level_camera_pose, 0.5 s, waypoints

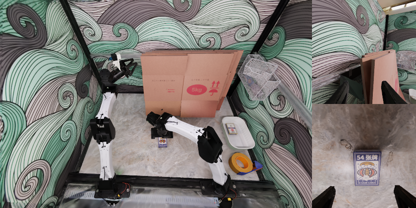R 19 825 402, -1 99 15, 100 0 3, 89. L -146 458 708, 80 -33 50, 51 -5 -86, 50. Camera 911, -2 77 64, 100 2 0
R505706351499599515600500503089 L464615427580467550551495414050

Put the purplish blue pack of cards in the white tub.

R505706351499599514600501503090 L464611427579465550553498415050
